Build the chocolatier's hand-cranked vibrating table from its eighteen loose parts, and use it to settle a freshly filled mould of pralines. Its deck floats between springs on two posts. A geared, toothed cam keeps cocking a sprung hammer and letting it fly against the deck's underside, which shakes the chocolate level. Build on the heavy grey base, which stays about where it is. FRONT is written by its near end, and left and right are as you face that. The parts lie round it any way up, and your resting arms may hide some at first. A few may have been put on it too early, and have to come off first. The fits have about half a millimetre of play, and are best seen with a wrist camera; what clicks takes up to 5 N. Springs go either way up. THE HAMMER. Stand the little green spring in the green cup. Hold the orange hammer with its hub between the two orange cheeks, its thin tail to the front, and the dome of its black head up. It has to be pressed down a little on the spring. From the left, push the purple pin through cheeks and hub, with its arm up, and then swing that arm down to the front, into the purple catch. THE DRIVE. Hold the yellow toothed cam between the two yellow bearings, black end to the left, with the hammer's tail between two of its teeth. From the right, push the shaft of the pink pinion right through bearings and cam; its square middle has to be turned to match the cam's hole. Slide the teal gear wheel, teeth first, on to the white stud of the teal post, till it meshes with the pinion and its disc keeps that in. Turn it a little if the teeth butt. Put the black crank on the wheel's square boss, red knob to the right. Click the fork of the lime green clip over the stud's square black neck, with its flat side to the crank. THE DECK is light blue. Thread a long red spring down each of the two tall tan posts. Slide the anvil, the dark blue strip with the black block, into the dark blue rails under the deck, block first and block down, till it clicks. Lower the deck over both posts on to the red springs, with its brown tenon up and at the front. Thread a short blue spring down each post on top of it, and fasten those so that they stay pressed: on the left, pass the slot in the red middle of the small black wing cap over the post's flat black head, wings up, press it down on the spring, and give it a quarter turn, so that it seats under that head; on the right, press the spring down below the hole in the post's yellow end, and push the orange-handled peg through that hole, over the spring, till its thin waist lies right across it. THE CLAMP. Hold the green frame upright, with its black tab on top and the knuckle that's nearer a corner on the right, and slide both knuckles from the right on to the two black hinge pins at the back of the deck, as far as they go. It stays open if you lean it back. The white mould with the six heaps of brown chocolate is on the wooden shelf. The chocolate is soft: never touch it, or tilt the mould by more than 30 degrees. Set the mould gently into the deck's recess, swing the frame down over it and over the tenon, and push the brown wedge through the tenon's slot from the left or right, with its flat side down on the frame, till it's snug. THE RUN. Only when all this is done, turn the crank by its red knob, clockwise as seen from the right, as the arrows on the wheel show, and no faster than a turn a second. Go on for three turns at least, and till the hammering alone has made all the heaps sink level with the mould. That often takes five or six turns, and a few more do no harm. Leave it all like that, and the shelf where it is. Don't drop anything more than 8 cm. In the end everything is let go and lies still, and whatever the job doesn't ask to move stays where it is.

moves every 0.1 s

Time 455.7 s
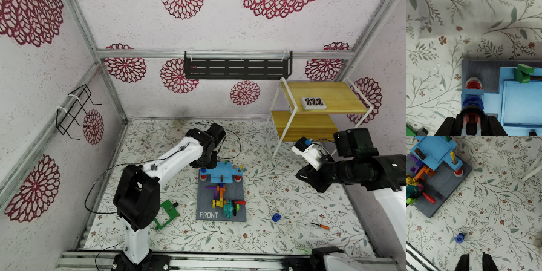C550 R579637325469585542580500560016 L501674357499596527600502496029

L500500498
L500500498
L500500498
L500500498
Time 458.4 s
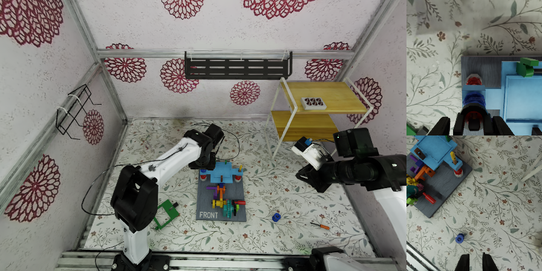C550 R579637325469585542580500560016 L500675355501597525600501494038

L502497505
L502498504
L501500502
hold
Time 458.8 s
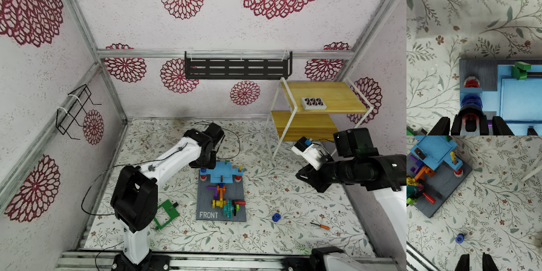C550 R579637325469585542580500560016 L501674356502596527600500494038

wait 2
L498496496499500502500
L496491491498500503500
L497482486498501503500
L496475482499501503500
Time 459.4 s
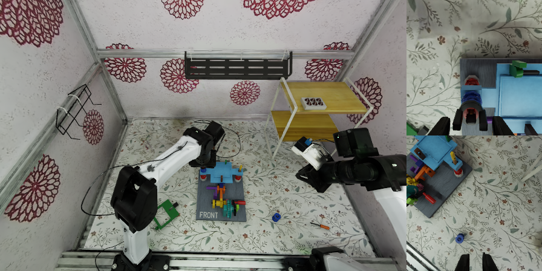C550 R579637325469585542580500560016 L501671356501596527600500494038

L501466473501504501500
L503459467504507499500
L507452459506510498500
L509450455508512498500
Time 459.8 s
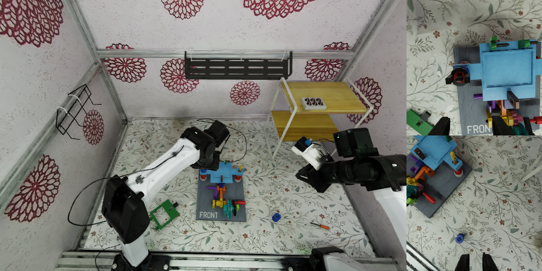C550 R579637325469585542580500560016 L504659347507595531599498485038

L513455454508514498505
L516459456509515497505
L520468463509514497500
L523475469510513497500
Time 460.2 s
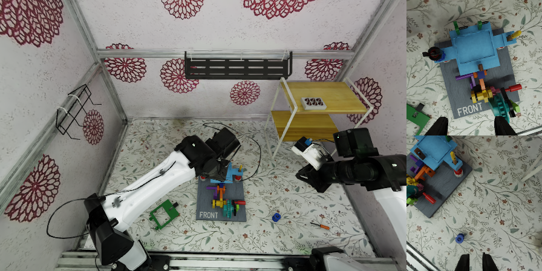C550 R579637325469585542580500560016 L512646333518591538595495469042

L522482477509511497500
L526488480509511496500
L530490482510511495500
L534493481510512495500
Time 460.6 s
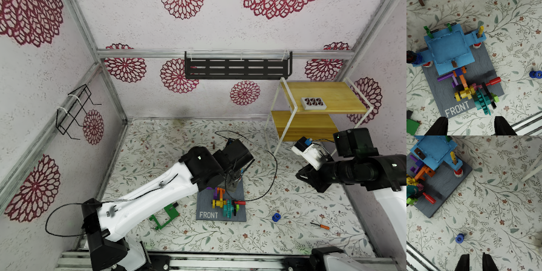C550 R579637325469585542580500560016 L522643325527587542589494456042

L536497480510512495500
L536499481510512494500
L535500483510512494500
L535506485509511495500
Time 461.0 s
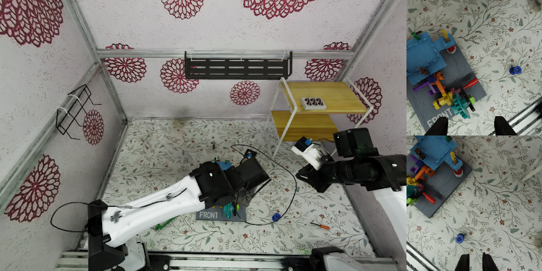C550 R579637325469585542580500560016 L533643317537582543582493443042

L536511487509511495500
L532515491508509496500
L531525495507508497500
L531532498506507497500
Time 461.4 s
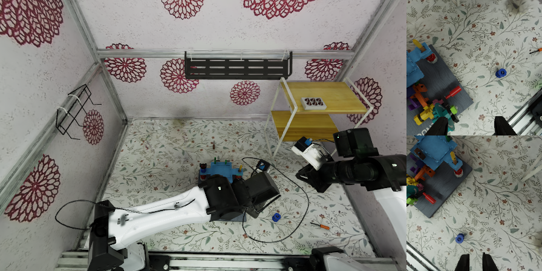C550 R579637325469585542580500560016 L542647312545577544576493435042

L530537499506506498500
L531539498505506498500
L532537498506507497500
L531535499506507496500
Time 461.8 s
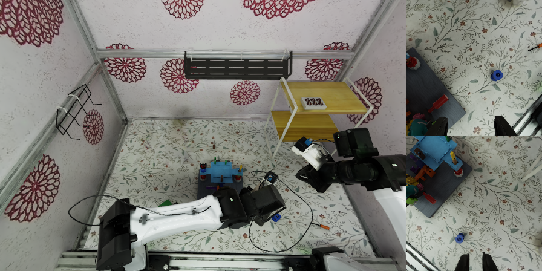C550 R579637325469585542580500560016 L550659311549576543571495430042

L531537499506507496500
L532537499506506496500
L531536498505506496500
L531537497505507496500
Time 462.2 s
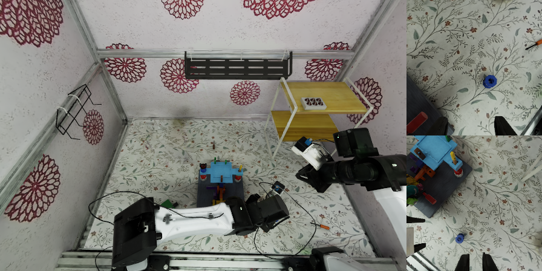C550 R579637325469585542580500560016 L558670310553573543567495426042

L530537497506507496500
L529537497505507496500
L525534496505506497500
L519529497504505498500
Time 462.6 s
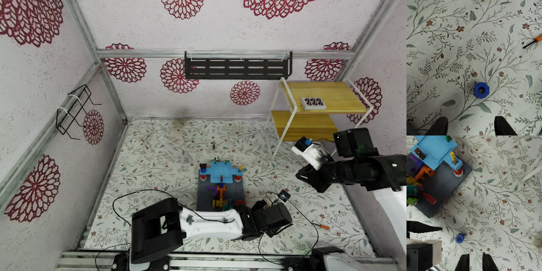C550 R579637325469585542580500560016 L566681309557571542562497422042

L515524496504505499500
L511521497503504499500
L509521497503503500500
L505518497502503500500
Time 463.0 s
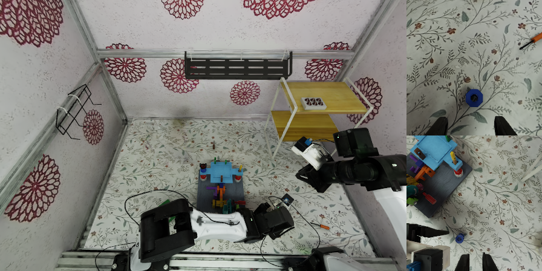C550 R579637325469585542580500560016 L570685308559569542560497420042

L502518497501502502500
L500517497501502502500
L500519497501502503500
L500521496501502503500
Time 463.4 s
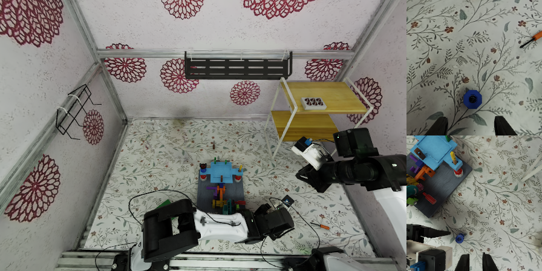C550 R579637325469585542580500560016 L570687308559569542559498419042

L499521496501502504500
L499518496501502503500
L499514497501502502500
L499512498
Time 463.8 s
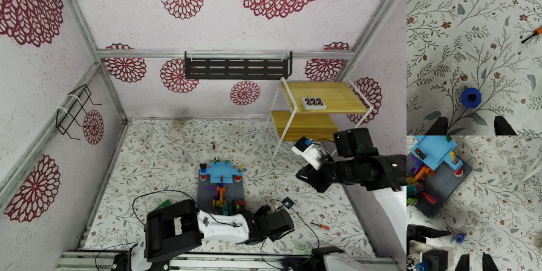C550 R579637325469585542580500560016 L571689308558570541559499419042

L499511498
L498512498
L497513498
L497512498
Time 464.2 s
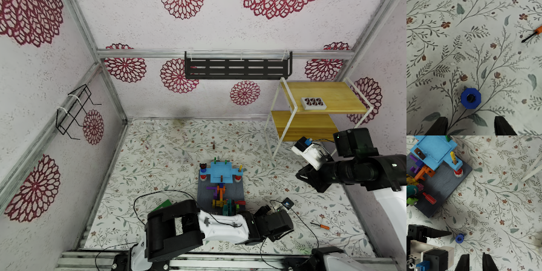C550 R579637325469585542580500560016 L570691308558570541558500419042

L498508498
L500502498
hold
hold
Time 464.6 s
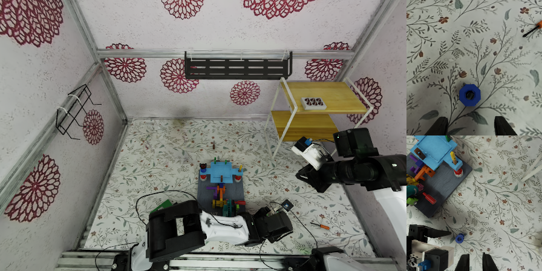C550 R579637325469585542580500560016 L570692307558570541557500418042

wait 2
L504504505
L509507509500499499500
L509507509
L512505510
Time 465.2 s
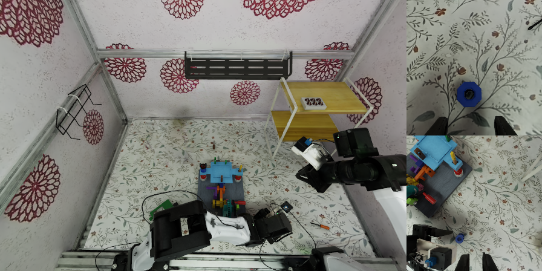C550 R579637325469585542580500560016 L570697307556572541557502418042

L514499511500499497500
L516496512500499496500
L515497511500499496500
L512498509500500497500
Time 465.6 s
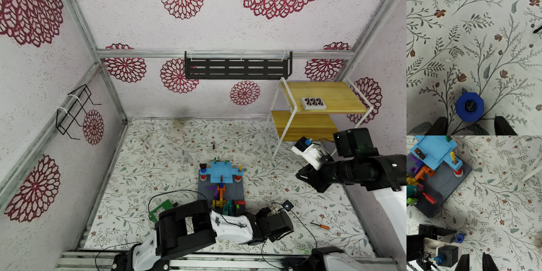C550 R579637325469585542580500560016 L573699309557571541558501418042

L511499509
L511499509
L511499509500500498500
L510496507
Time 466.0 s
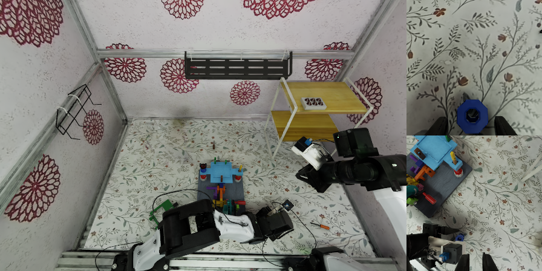C550 R579637325469585542580500560016 L574701311556571542558502419042

L509494505
L508493505
L507493505
L507494504
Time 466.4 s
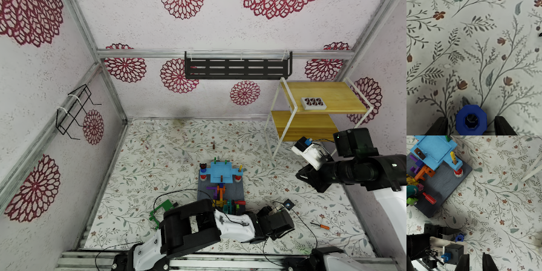C550 R579637325469585542580500560016 L575700311557571542558502419042

L505495503
L503498501
hold
hold
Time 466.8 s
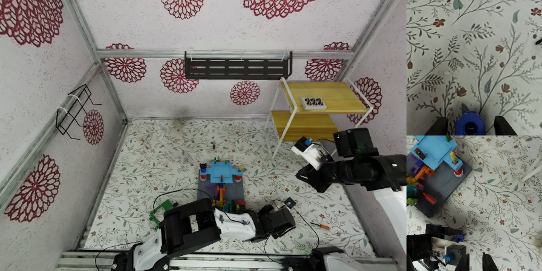C550 R579637325469585542580500560016 L576699312558570542558500418042

hold
hold
hold
L499501500500499500460
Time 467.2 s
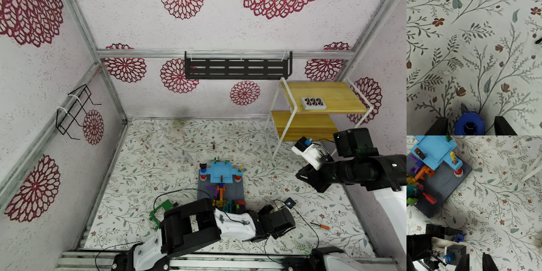C550 R579637325469585542580500560016 L576699312558570541558500418033

L499501500500499500460
L499501500500500500477
L499501501500499500477
L499501500500500500477
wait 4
R504503500500504500514 L497496500499500502490
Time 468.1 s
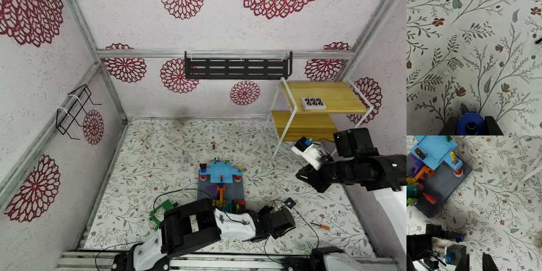C550 R579637325469585542580500560019 L576699312558570541558500418024

R508506500499509501514 L494492499499500503490
R512512498498516502507 L489480499499499504490
R515515497497521503500 L486468498498499504490
R516515497497522503500 L480454499498499503490
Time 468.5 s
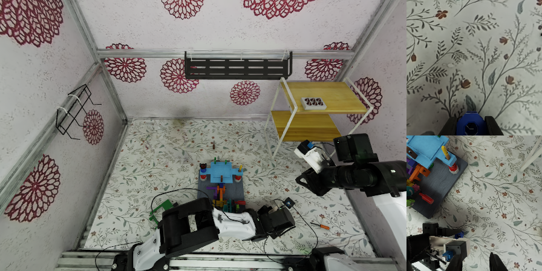C550 R581641323472586543587503550029 L573698311554574541558503419024

R516513499497523503500 L477445500
R513511501497520503500 L479447500499499500490
R513511501497519503500 L477449499499499500490
R513512500497519503500 L474454498498499501490
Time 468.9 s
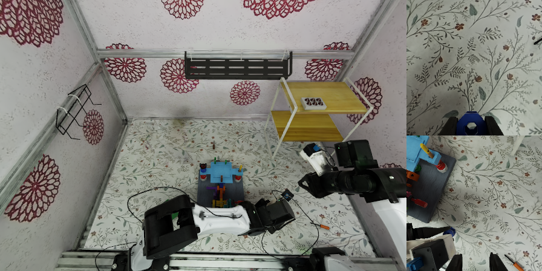C550 R585645322477587543594508533029 L567685313553574541559503420024

R513512499498519502500 L472455498
R513512498498520502500 L471452499498499500490
R514512498498520502500 L470451499498499500490
R514511499497519502500 L471455498498499500490
